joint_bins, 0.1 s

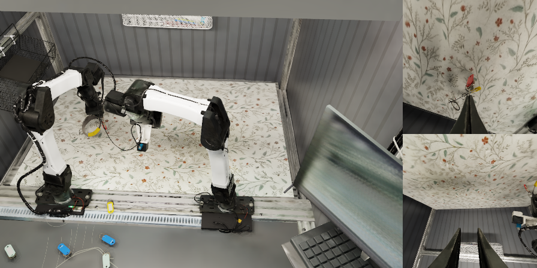R joints 74 98 102 -88 37 -101, 185 -28 249, 60 -9 -80, 12 99 -2, 29. L joints -12 97 78 -62 2 62, 333 234 119, 14 -6 -99, -95 -28 -12, 1. Camera -612 -248 1045, 68 4 -73, 6 -100 0

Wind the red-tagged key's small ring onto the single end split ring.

128 128 128 128 128 128 80 128 128 128 127 127 128 0
